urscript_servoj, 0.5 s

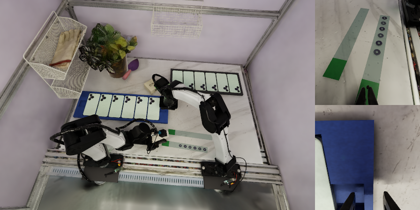R joints 42 125 96 -55 5 42, 331 -14 29, 14 0 -99, 0 -100 0, 35. L joints -60 85 13 39 18 11, 119 -3 41, 14 -85 -52, -99 -16 1, 2. Camera -158 34 919, 49 1 -87, 7 -100 2
servoj([0.7403, 2.1836, 1.6816, -0.9591, 0.0951, 0.7415]) # right
rq_move(159) # right
servoj([-1.0405, 1.4860, 0.2229, 0.6845, 0.3135, 0.1952]) # left
rq_move(251) # left

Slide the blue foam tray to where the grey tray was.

servoj([0.7424, 2.1842, 1.6516, -0.9252, 0.0940, 0.7349]) # right
rq_move(162) # right
rq_move(250) # left
